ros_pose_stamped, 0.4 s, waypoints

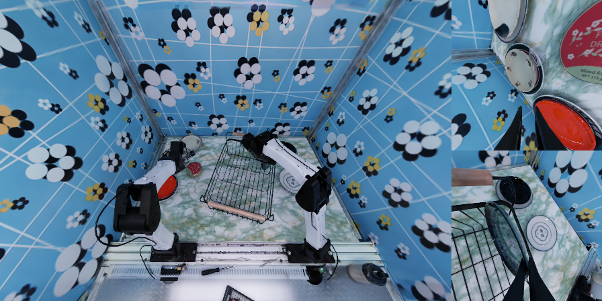R 391 -174 195, 34 -58 -74, -57 -75 34, 5. L 415 371 119, 51 41 -76, -59 -48 -65, 19. Camera -47 67 798, 64 1 -77, 1 -100 0
right_pose: {position: {x: 0.3910, y: -0.1743, z: 0.1946}, orientation: {x: 0.900, y: -0.244, z: 0.256, w: 0.255}}
right_gripper: {position: 0.0047}
left_pose: {position: {x: 0.4148, y: 0.3714, z: 0.1193}, orientation: {x: -0.848, y: 0.403, z: -0.151, w: 0.311}}
left_gripper: {position: 0.0194}

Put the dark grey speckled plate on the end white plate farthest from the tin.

right_pose: {position: {x: 0.3656, y: -0.1860, z: 0.2686}, orientation: {x: 0.897, y: -0.290, z: 0.307, w: 0.130}}
right_gripper: {position: 0.0000}
left_pose: {position: {x: 0.4104, y: 0.3676, z: 0.1318}, orientation: {x: -0.852, y: 0.401, z: -0.143, w: 0.305}}
left_gripper: {position: 0.0201}
